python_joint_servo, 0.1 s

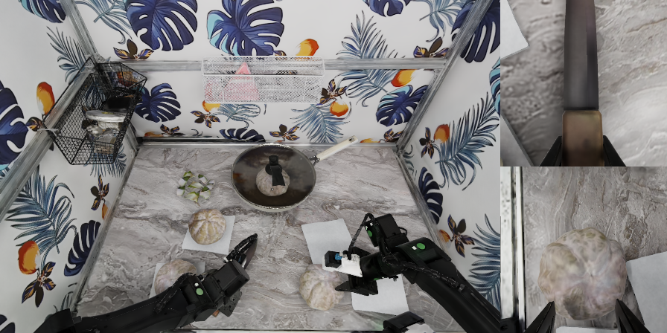R joints 15 53 39 -59 -29 -62, 151 -179 113, 11 54 -84, 99 -17 2, 52. L joints -58 66 31 -32 -14 -19, 163 122 47, 40 -18 -90, -57 -82 -9, 31. Camera -99 67 864, 66 -4 -75, -7 -100 -1
right.servo_j([0.260, 0.925, 0.681, -1.038, -0.514, -1.082])
right.gripper.move(0.052)
left.servo_j([-1.015, 1.152, 0.539, -0.556, -0.246, -0.327])
left.gripper.move(0.031)

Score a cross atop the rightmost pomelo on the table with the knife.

right.servo_j([0.289, 0.939, 0.764, -1.107, -0.510, -1.040])
left.servo_j([-1.002, 1.194, 0.457, -0.278, -0.286, -0.409])
left.gripper.move(0.000)
